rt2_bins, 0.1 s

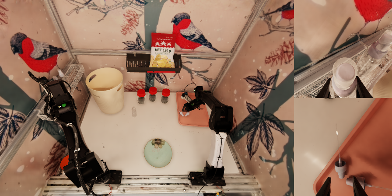R 474 -245 66, 15 41 -90, 55 -79 -26, 34. L 300 555 397, 55 74 -38, 81 -59 1, 34. Camera -153 78 916, 66 -1 -75, 1 -100 3

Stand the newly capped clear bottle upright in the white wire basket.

0 128 128 128 128 128 128 166 128 128 128 128 128 128 218
